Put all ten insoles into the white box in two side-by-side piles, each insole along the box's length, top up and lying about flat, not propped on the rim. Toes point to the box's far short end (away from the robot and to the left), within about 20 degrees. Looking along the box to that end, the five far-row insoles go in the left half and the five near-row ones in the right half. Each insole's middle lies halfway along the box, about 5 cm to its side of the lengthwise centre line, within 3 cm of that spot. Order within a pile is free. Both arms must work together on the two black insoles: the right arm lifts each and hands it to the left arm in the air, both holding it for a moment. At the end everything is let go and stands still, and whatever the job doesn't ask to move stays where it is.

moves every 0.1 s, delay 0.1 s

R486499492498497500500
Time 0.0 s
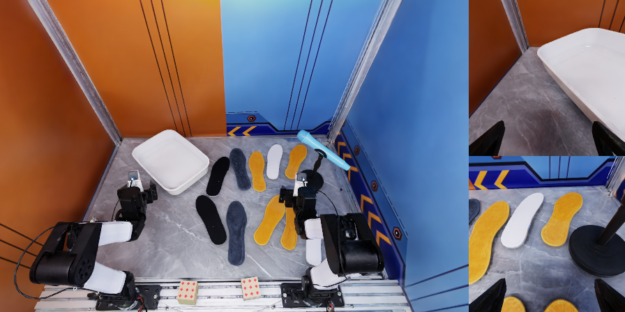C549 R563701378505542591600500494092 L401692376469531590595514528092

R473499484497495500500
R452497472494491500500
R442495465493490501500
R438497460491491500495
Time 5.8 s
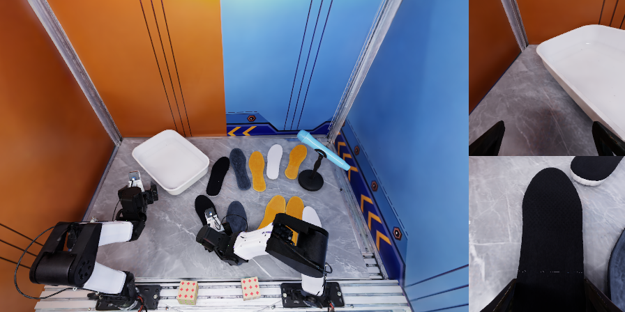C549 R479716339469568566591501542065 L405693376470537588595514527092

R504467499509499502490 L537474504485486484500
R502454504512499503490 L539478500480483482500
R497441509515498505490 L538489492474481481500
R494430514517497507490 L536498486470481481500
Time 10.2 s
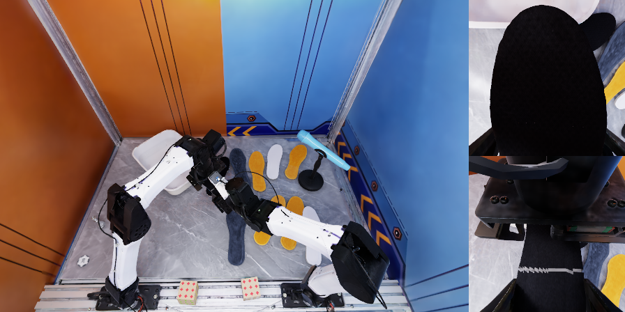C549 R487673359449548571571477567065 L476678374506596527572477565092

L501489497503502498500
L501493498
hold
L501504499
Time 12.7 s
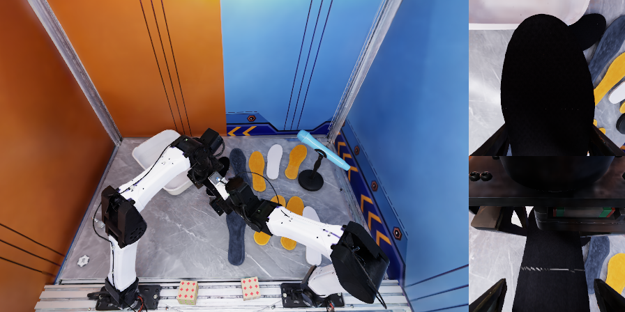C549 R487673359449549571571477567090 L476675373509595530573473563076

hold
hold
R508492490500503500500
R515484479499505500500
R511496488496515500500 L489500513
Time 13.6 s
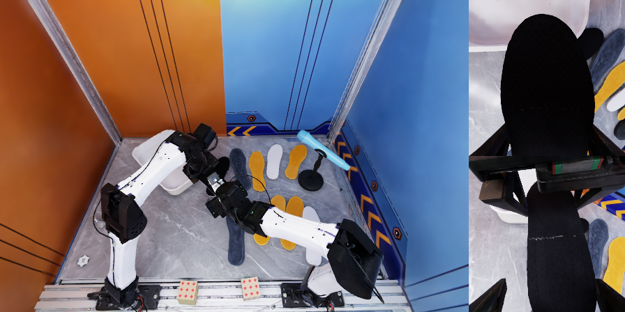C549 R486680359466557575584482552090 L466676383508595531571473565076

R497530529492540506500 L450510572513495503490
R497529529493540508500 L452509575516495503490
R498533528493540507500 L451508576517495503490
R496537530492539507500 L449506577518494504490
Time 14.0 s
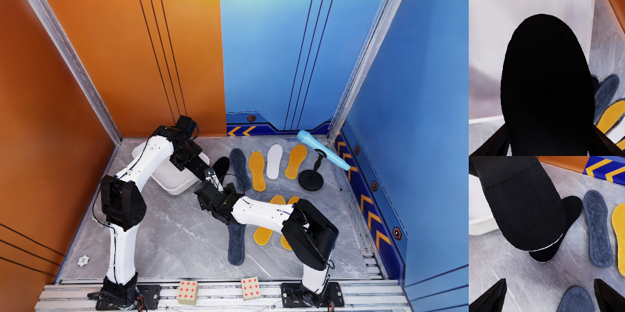C549 R481690368487563576596490525090 L452681401504592539567468567076

R495540533492539507500 L449505578518493504490
R498536531494534505500 L457503566516494504490
R503531527495529503500 L465500553513495504490
R512519515497520500500 L479497532509497504490
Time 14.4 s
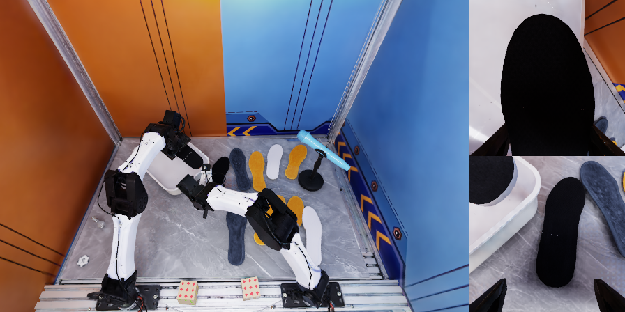C549 R472704381506570571600501491090 L435687424499586551563461567076

R515508506499513498500 L490493519507498503490
R516502499500508496500 L495493509505499502490
R512499500501506496500 L496493507504499502490
R510498501502504496500 L496493507504499502490
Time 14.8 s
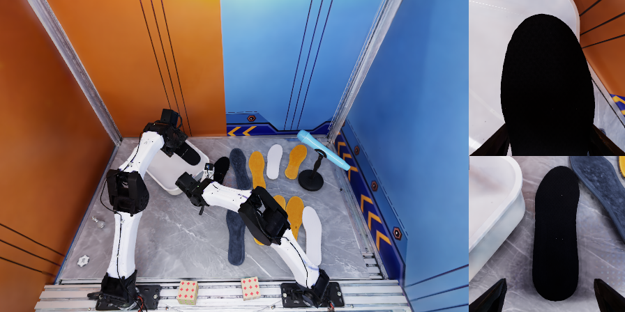C549 R474706382510572568598502482090 L434686427498584554563459566076

R509497501502504496500 L496494506504498502490
R508499501501503496500 L496494506504498501490
R506500501501502497500 L497496505503499501490
R503501501 L498498502
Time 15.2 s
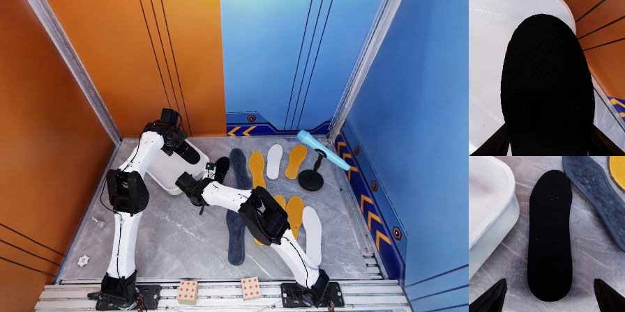C549 R475705382514571569598501480090 L433685428496583556563459566076

R502503500
R501504499
R500502500
L499500498
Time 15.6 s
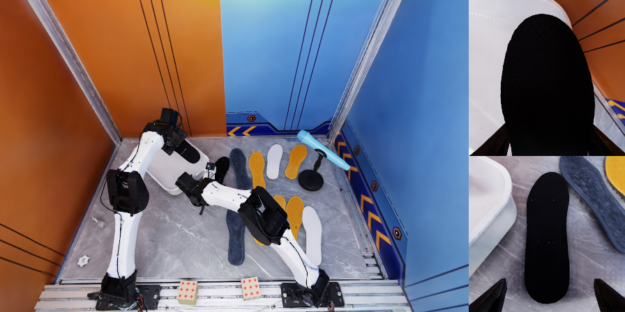C549 R476705382516570569598499479090 L433685429496582557563458565076

L500501498
L500501498
L500501498
hold
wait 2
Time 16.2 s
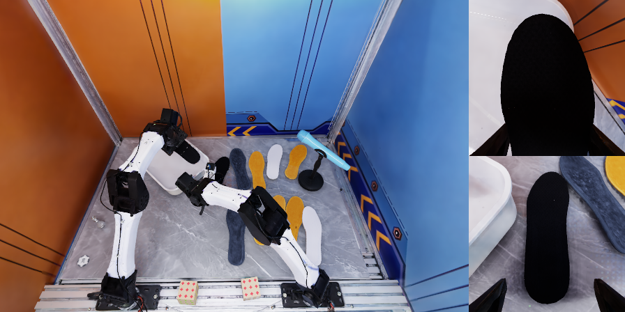C549 R476705382516570569598499479090 L433686429496582557563458565076

hold
R500508506 L497512501497500500490
R501516513500502500500 L494526503495501501490
R501522516 L491543506492501502490
R500523517 L490558509490502502490
R498518513 L491565509489502502490
R494512511502500503500 L493562507490503502490
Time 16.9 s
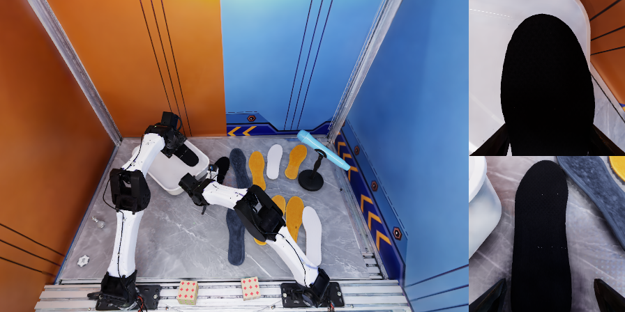C549 R478715386520571567597496476090 L429698431493586551564465568076

R492508507502499503500 L497547505493502501490
R493508504 L501535504497502499490
R495507502 L502520504
R497507501 L503513504
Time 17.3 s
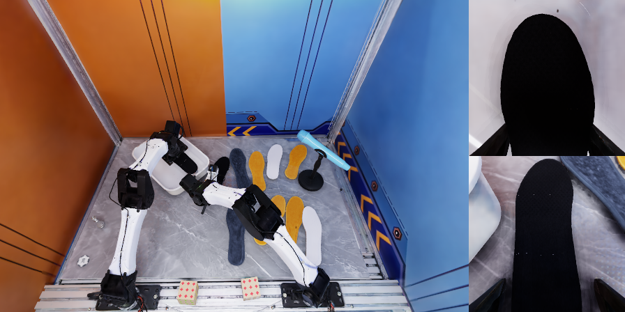C549 R477716388518570569597500475090 L428710431492589545566470569076

R498507499 L503508503
R499507499 L502506503
R499507499 L502507502
R499506499 L502507501
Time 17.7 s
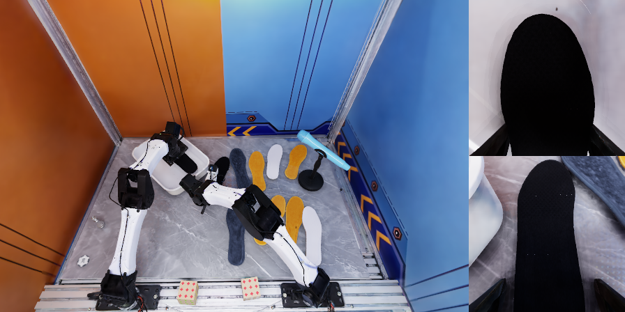C549 R477716389518570570597500475090 L428711432493588546566470569076

R499506498 L502507501
R500506498 L501507500
R500506498 L501507499
R500506497 L500507499
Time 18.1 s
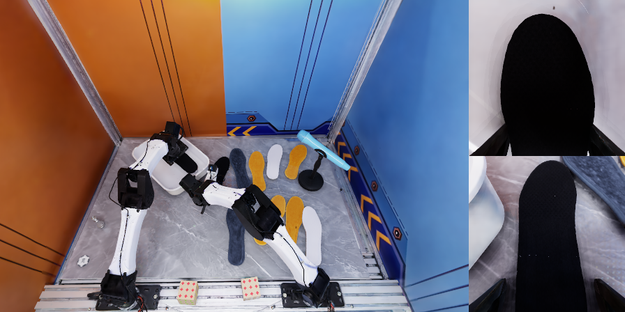C549 R476716389517569570597501476090 L429711432494588547566468568076

R501506497 L500506499
R501506497 L500505499
R501506497 L500504499
R501506497 L500503499
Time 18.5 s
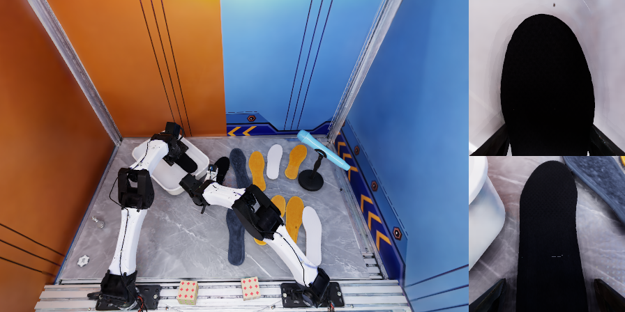C549 R476716389517569570597501476090 L429712432494588547566468568076

R501506497 L500503499
R501506497 L499503499
R501506497 L499503499
R501505497 L499503499
R502505498 L499503499
R502505498 L500502499
R502505498 L500502499
R502504498 L500502499
R502504498 L500502499
R502504498 L499502499
R502504498 L499502499
R502504498 L499502499
R502504498498500499460 L500502499499500501514
R502504498498500499460 L500502499499500501510
R502504498498500499474 L499502499499500501508
R502504498498501499483 L499503496
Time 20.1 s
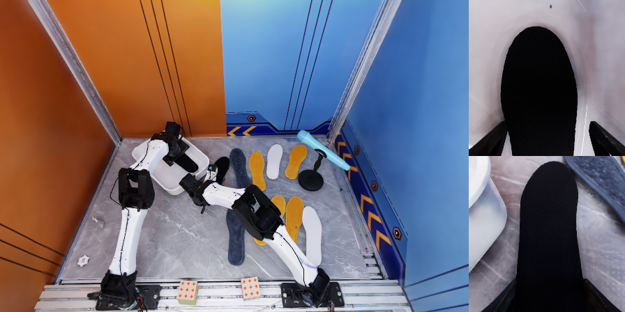C549 R476716389516569570597501476064 L429711433495588547566468568086

R502504498498501499484 L499503496
R502504498498501499484 L499503497
R506490488501501498490 L500490490
R510477478505501498490 L501477483
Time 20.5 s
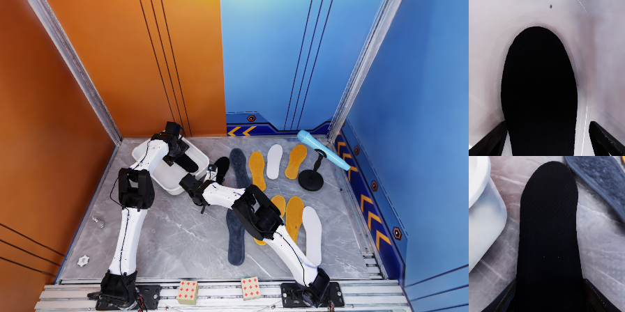C549 R476716389516569570597501476064 L429711433495588547566468568085

R517461467508501497490 L504460472
R519445460511501496490 L507442465
R516427461515499497490 L517427459500501498500
R513411467520499499490 L528412461504502496500
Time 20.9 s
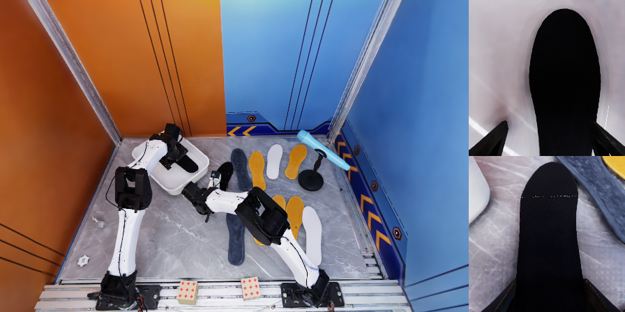C549 R483715375521569569598492480063 L428709422492593537567478571085

R508396479522491502490 L541409458505503495500
R504387489523483503490 L548414454505503494500
R502391496522476503490 L550425448502503493500
R497398500521472503490 L548433444500502493500
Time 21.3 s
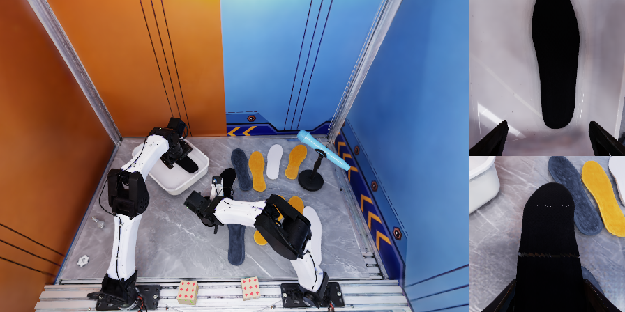C549 R489697365512563577599486496063 L441691408495594535570478568085

R492412500518468503490 L546436443499501492506
R490422499516466504490 L546435442499501492506
R492432498515466504490 L547435440499501491500
R491438498516465505490 L549433440500500490500
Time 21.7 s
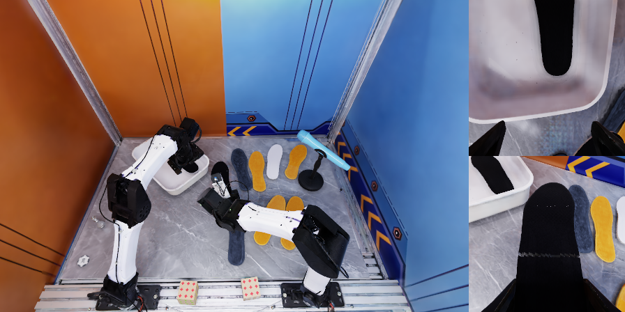C549 R491687361488561578594481529063 L456682392497596527573484566090

R490444496516465506490 L549436440502499490500
R489449495516465507490 L548441440503499490500
R487449497517470509490 L539451448504498491500
R485447499517474510490 L530458459505496491500
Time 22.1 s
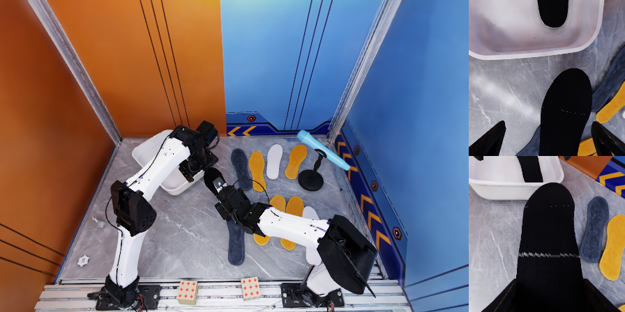C549 R494687357466563569577477559063 L472674375499597523576486564090

R484445503517483512490 L516463476506495491500
R486444507516491513490 L505465488507495492500
R488444509515497513490 L500467494507496492500
R491445510515500513490 L499468495507497493500
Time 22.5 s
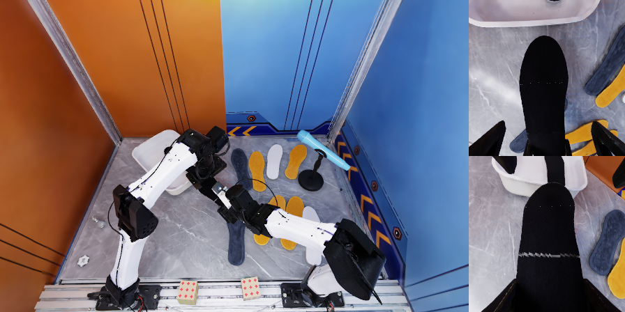C549 R492687355455563564567477570063 L476672370500598522574485565090

R493445511515502514490 L500468495507498493500
R493445512515502514490 L500468495507498493500
R494449511513502513490 L500470496507498493500
R495461509510502510490 L500477497505499495500
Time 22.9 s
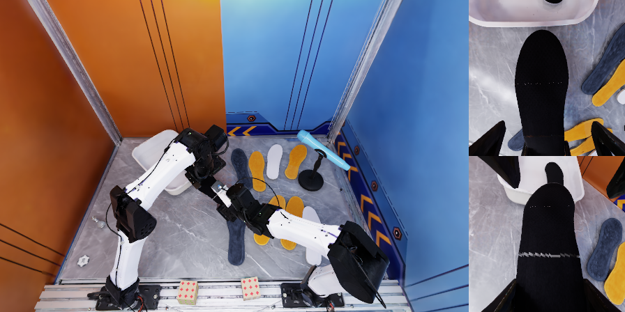C549 R490680356451555567568476569063 L476668369503597526572480566090

R497474507507502506490 L501487498503500497500
R498485506504502503490 L502498500
R499491504502502502490 L502502502
R499494502 L502502502
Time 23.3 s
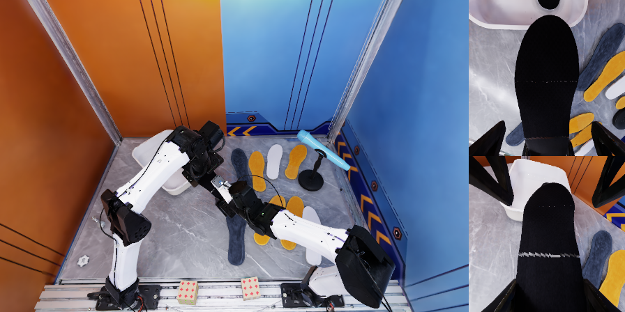C549 R490674357449549571570476567063 L475664369505596529571476566090

R500498500 L502502502
L502502501
L502502502
L502502501
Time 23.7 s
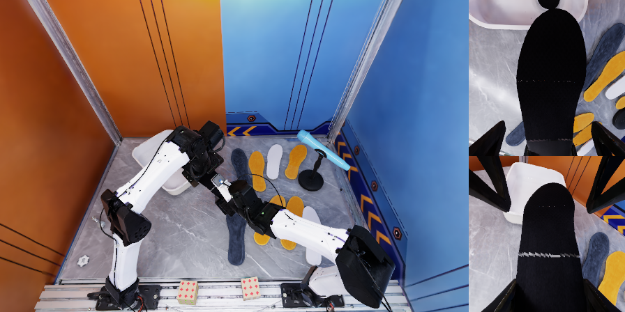C549 R490674358449548571571476566063 L475664369505596529571476566090

L502502502
L502502501
L502502501
L501502501
L501502501
L501502501
L503511501500501499500
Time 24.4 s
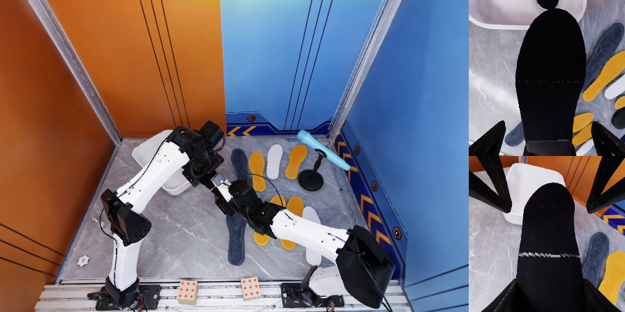C549 R490673358449548572571476566063 L476664369505596529571476566090

L506519501502501497500
L506524501502502497500
L506517502504502496500
L509502505507501494500
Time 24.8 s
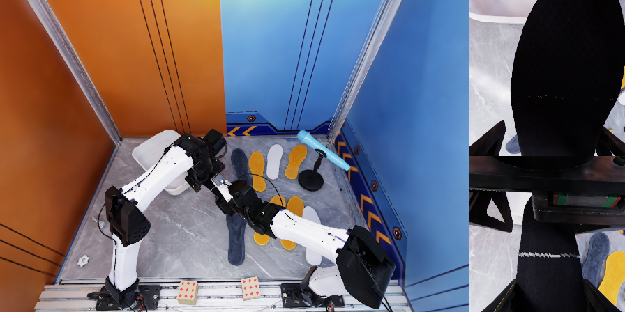C549 R490673358449548572571476566063 L476676369504597524572480567090

L508497504507501494500
L505492502506501495500
L502490500505501497500
L501488498504501497500
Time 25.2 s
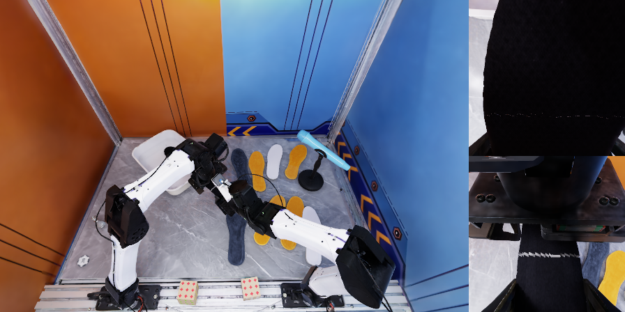C549 R490674358449548571571476566063 L478679371507596528571476566090

L499487497503501498500
L498487495503501498500
L498487495
L498489496
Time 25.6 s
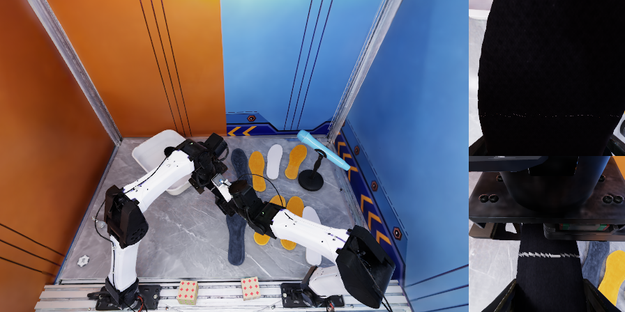C549 R490674358450549571571476566063 L478678371508595529571474565090

L500493498
hold
L500504499
L499504500
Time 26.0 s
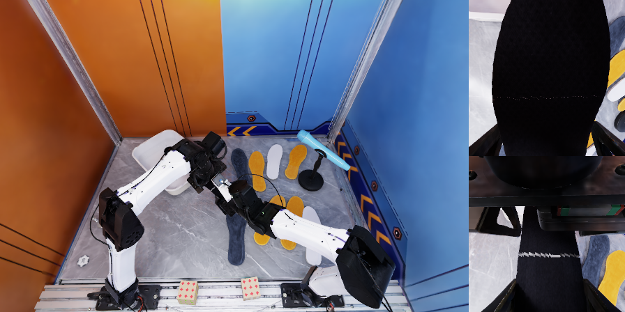C549 R490674358450549571571476566063 L478675370509595531571472564090

L500502501
L500502501
hold
L500501501500499501461
